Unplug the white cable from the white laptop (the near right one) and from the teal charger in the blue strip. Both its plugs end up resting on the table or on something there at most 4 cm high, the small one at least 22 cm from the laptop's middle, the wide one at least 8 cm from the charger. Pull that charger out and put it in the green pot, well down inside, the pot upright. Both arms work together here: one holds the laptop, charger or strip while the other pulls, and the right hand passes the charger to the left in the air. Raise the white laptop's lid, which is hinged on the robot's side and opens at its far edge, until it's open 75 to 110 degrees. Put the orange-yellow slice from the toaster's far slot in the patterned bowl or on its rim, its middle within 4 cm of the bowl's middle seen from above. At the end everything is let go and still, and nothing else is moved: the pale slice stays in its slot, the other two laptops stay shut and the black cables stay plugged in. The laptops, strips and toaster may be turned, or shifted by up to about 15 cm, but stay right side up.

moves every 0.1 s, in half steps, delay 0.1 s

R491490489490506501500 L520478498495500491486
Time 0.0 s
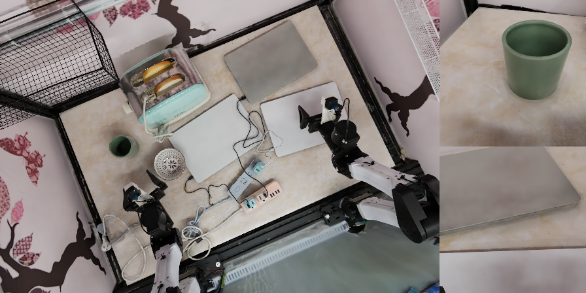C586 R583721305470542586595505530095 L429718236440537571577504563094

R481478478482510504500 L542458495490500483486
R475466473476514505500 L552436496487500477492
R477456474475522507492 L566442497485498474479
R485468472466526504492 L575478484474494467479
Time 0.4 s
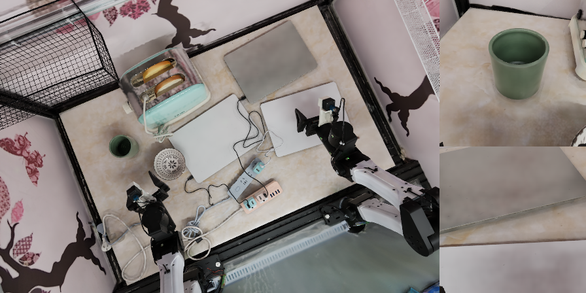C586 R578717302470548583595509529094 L435709237444540572579500561077

R492484467464526502500 L575514471466494466488
R496486462462528500500 L577518465466492464479
R495484458460530501500 L574506463468490465479
R494478460464528502500 L571492468474490469489
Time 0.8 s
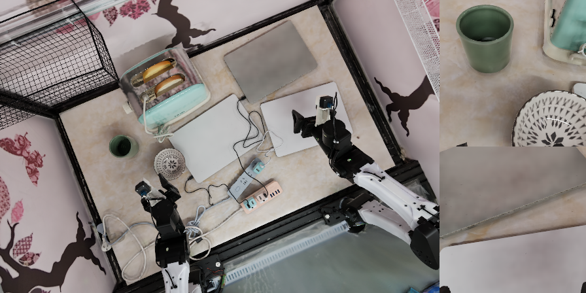C586 R573712297475559577597515520088 L448707237454558568580494560046

R494472460466528502492 L573486470476490468479
R495474458466528502492 L575486467474488469479
R496474460468528502495 L571486470477488470488
R495472458466528500495 L573490470475490471480
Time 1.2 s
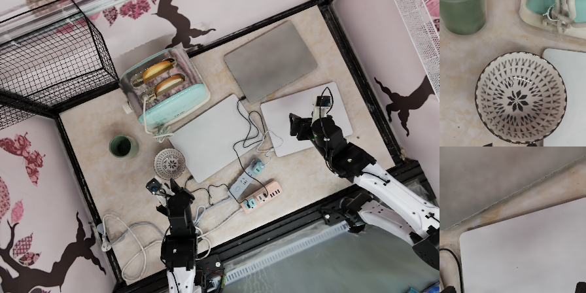C586 R569707292480570568598520508080 L462703236464571561579487561020

R495478456464528498500 L575498467472490469480
R495482458464526498500 L575502469473492471493
R495484456464526498500 L579500471474492469500
R495482452463526496500 L583500472474492467500
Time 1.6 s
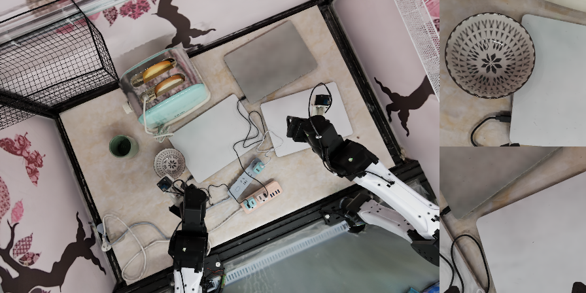C586 R565701287484579559597523495076 L474701234474581553576483563000

R491482453464524498500 L579500473476494468500
R488480451464524498492 L584498474476494468500
R490480449462524498492 L585500472474494467500
R490480451464522498500 L584500474474494469500
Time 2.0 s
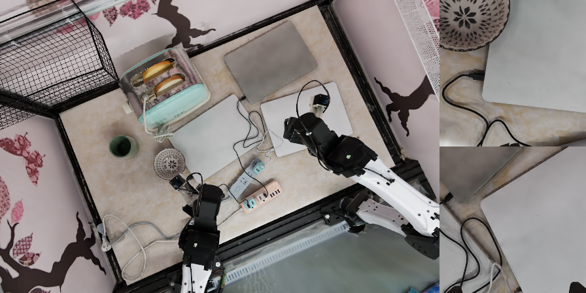C586 R561696282488587547596523482071 L487701232487589544572478566000

R490484447462522500500 L586500474474496469500
R490488443462522498500 L588500474474496467500
R488492445462522498500 L584500476476496468500
R484498443462522498494 L586500476476496468500
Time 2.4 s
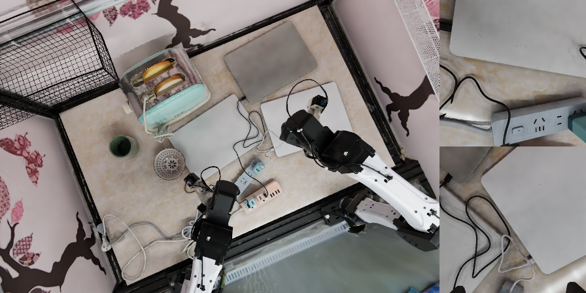C586 R556692277489593534593522470069 L501701231502594535568474568000

R483502442462522498494 L590500476474496467500
R486504443464520498500 L586498476476496468500
R477510438460522501500 L558496481481496478500
R470516431454526501500 L530496484487496487500
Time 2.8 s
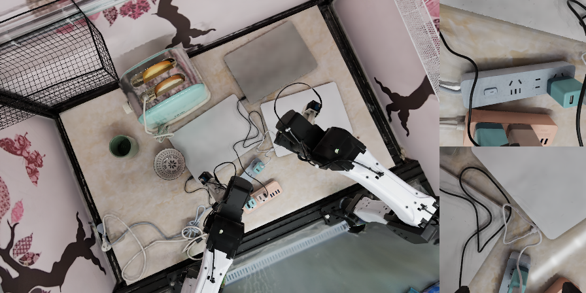C586 R552692270490597520589518459063 L514702229516595526564470571000

R466524429454526501500 L511494489491496495500
R468528431456526501500 L505494489494498499500
R475524438462522500500 L503496492
R485514457472516499500 L503496492
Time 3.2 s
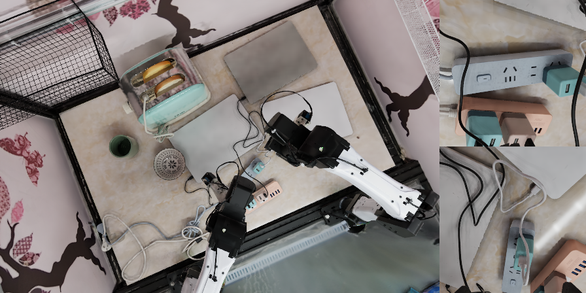C586 R545695262488599502584512447063 L516701229519595523562470573000

R488510463477514497500 L501496494
R490510469479512496500 L501500494
R488510469481512496500 L500502496
R491510471481510496500
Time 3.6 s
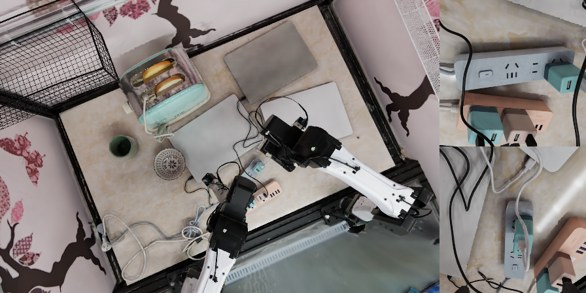C586 R542697257486599493580507440063 L516701228519596522561471573000

R493508475483508496500
R493508477485508496500
R495508476485508496500
R493508477485508496500
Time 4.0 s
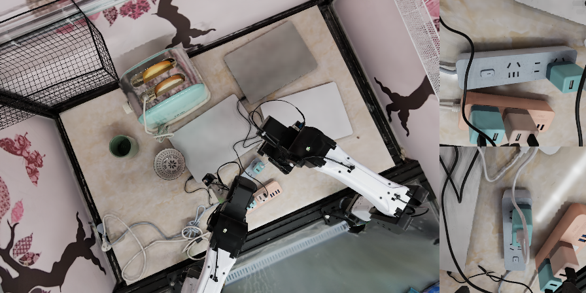C586 R540698255485598488578504437063 L516701227519596521562471574000

R498508482489506495500
R500508486491504495500
R503506490493502495500
R505506491495502494500
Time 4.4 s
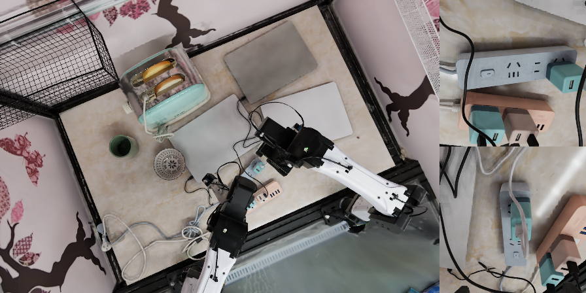C586 R539699253484598485576503435063 L516701227519596521562471574000

R505506491495500494500
R505506491495500494500
R505506493495500494500
R507504493495500494500
R506502495
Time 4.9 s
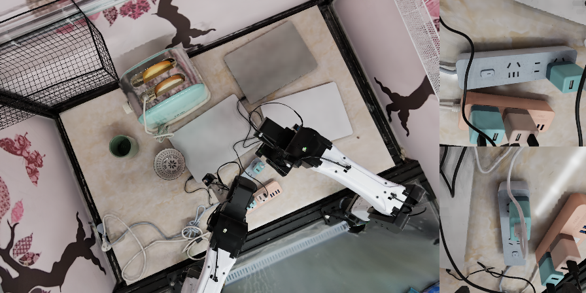C586 R539700253485597484576501435063 L516701227519596521562471574000

R504498498
R502496500
hold
hold
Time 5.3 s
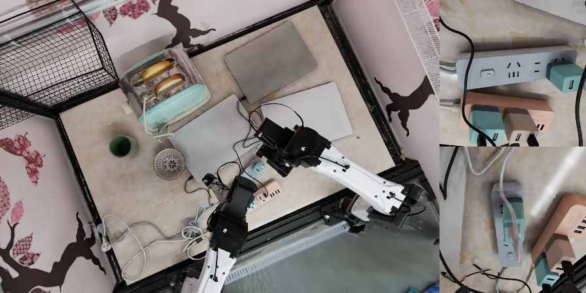C586 R540700252486597482576499435063 L516701227519596521562471574000

hold
hold
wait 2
R498522498 L507528507
R495544494 L515556512
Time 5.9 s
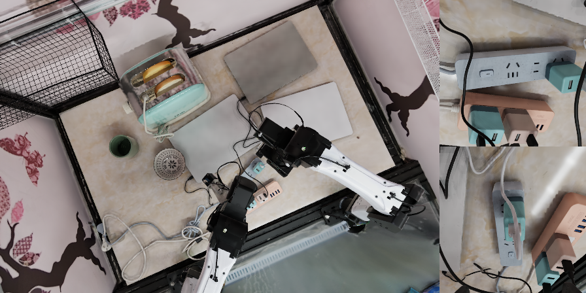C586 R540700252486597483576499435063 L516701228519596522561471573000

R493566491 L520584516
R493554493 L515576510
R488548497 L516572518
R486548500505500506500 L519568524
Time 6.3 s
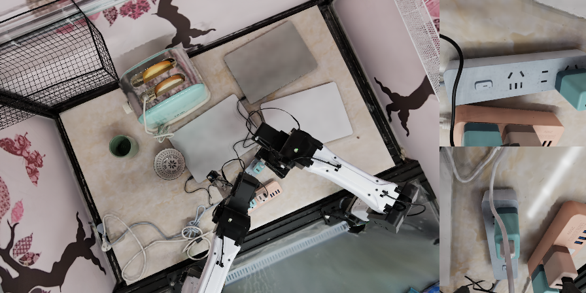C586 R540707251488597481576497436063 L519711229519596520562473573000

R487558495 L521582524
R487560493 L517592522
R485556496 L515586523
R488546497 L510562519
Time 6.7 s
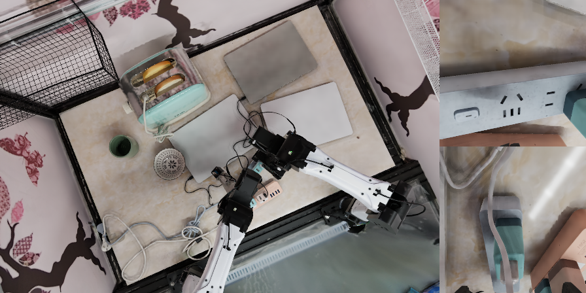C586 R539715249488597482577498436063 L522724232519596520562473573000

R488546497 L505542511
R490546497 L503528506
R493544495 L498524502
R496532496 L496530496
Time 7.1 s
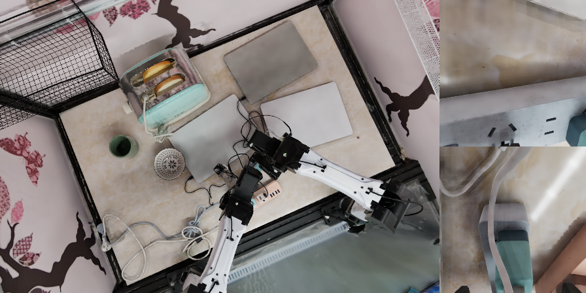C586 R537721249487597482577499436063 L524729235520595522562470573000

R496520500 L493536493
R498512500 L493536493
R502512500 L493536493
R504512498 L493538491
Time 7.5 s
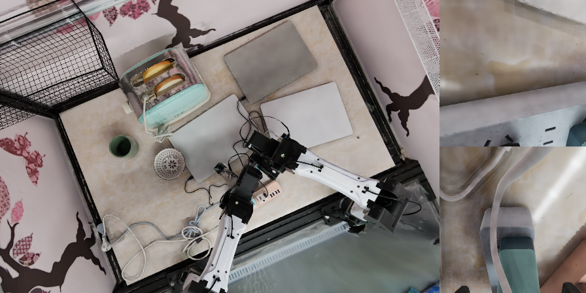C586 R536723249486597483577500436063 L525731236521595524561468572000

R504512498 L490544487494500505500
R504510498 L490550485492500505500
R502504498 L488552481491500507500
L485552477489500507500
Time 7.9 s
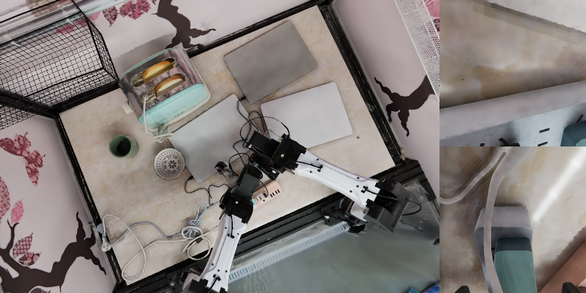C586 R537724248486597483577499436063 L525731238523594527561465571000

L485552474487500508500
R500500500500500500460 L482552470485500510500
R500500500500500500460 L482552470485498510500
R500500500500500500460 L482552468485498510500
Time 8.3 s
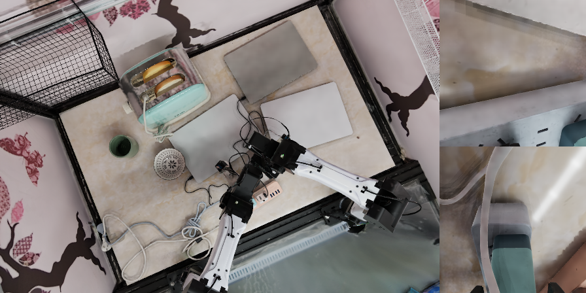C586 R537724248486597483577500436035 L526731238523593528561464571000

R502500500500500498475 L480552468485498510500
R502500500500500498475 L480552468485500510500
R502500500500500500475 L480552468485500510500
L480552468485500510500
L480552468485500510500
L480552468485498510500
L480552468485498510500
L480552468485500510500
L480552468485500510500
L480552468485500510500
L480552468485498510500
R502490500 L480552468485498510500
R502478500 L480552468485500510500
R502466500 L480552468485500510500
R502456500 L480552468485500510500
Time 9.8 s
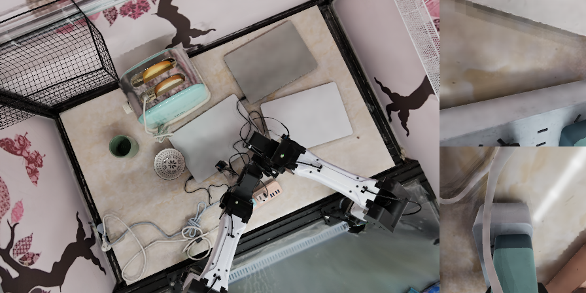C586 R537724248486597483576500436026 L526731238523593528561463571000

R507428505 L480552468485498510500
R505400511 L478552466483498512500
R499404512 L474552465481498512500
R501396512501498508490 L472552463481498514500
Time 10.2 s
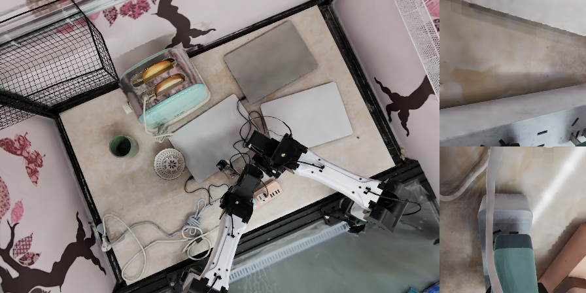C586 R538719249489598483576497435026 L527731239525592530560461569000

R515400512 L471552461479498514500
R516400514 L471552461479498514500
R514394517503496510490 L469510461479498514500
R515394512504494514490 L467468461481498514500
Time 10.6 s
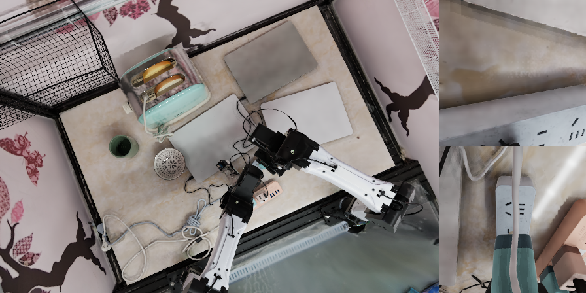C586 R538706251487598483576499435026 L527731239525592530560461569000

R511414509507490523490 L468438463481498512500
R503430506512488533490 L473410471487498510500
R496448504514486537490 L480392484
R487462508514486539490 L480380486
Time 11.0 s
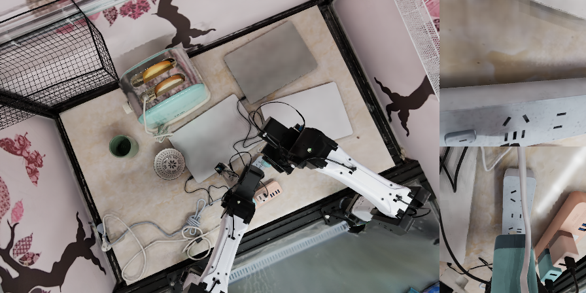C586 R540697252480597484577505437026 L525726235520596520562472573000

R477468515517486542490 L478382482
R470468518519486544490 L473386479
R468462520522484550490 L471386477502500500500
R464454520524484554490 L471386477504502498500
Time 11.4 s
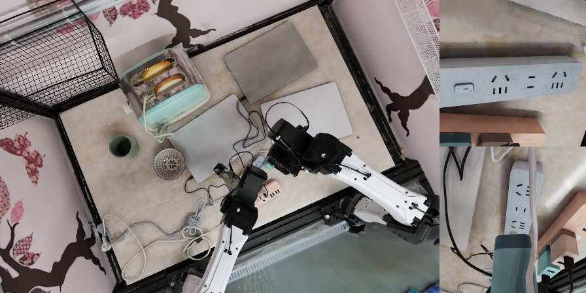C586 R540697252467593486579519441026 L524709234520596521562471573000

R464454522522486550490 L473398477506502495500
R460450523524484554490 L474410485513506488514
R459450525527482559490 L477420491518508480509
R460450523529480563490 L478432502527512469512
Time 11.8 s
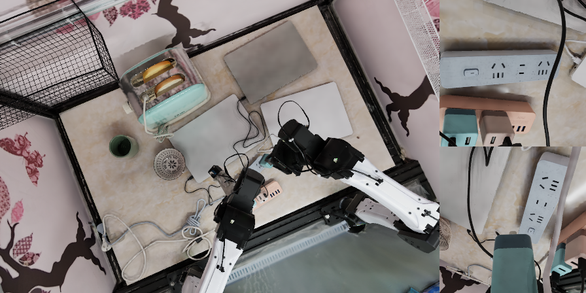C586 R539696252453588489577534446026 L520699234522595524561468572006

R457440525532480569490 L483442510534516462500
R451432528532478571490 L490450517537518458511
R449430528534478573490 L499446526543520455508
R451426526536478572490 L504438534549522454512
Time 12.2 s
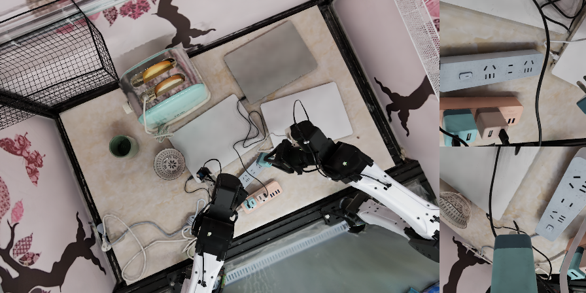C586 R537696253435576491569554453026 L515695234535588532556452567019

R452424523537478574490 L506432534551522454508
R452418523539478576490 L506428536555522454511
R455412525541478576490 L506424534555524454508
R456410523543478576490 L506422532557524453512
